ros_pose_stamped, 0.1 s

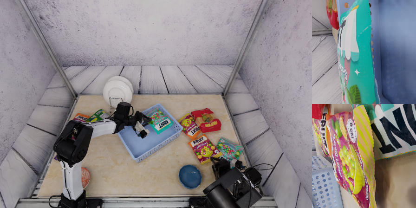R 194 -356 45, 80 31 -51, -49 -16 -86, 46. L 422 -10 115, 31 -83 -46, -21 41 -89, 16. Camera -134 -54 893, 66 0 -75, -1 -100 -1
right_pose: {position: {x: 0.1939, y: -0.3560, z: 0.0454}, orientation: {x: -0.710, y: 0.502, z: -0.272, w: 0.413}}
right_gripper: {position: 0.0462}
left_pose: {position: {x: 0.4223, y: -0.0098, z: 0.1149}, orientation: {x: -0.172, y: 0.836, z: -0.515, w: 0.078}}
left_gripper: {position: 0.0162}

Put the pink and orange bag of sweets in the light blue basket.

right_pose: {position: {x: 0.2010, y: -0.3562, z: 0.0340}, orientation: {x: -0.713, y: 0.497, z: -0.276, w: 0.411}}
left_pose: {position: {x: 0.4326, y: -0.0134, z: 0.0976}, orientation: {x: -0.155, y: 0.832, z: -0.526, w: 0.088}}
left_gripper: {position: 0.0001}
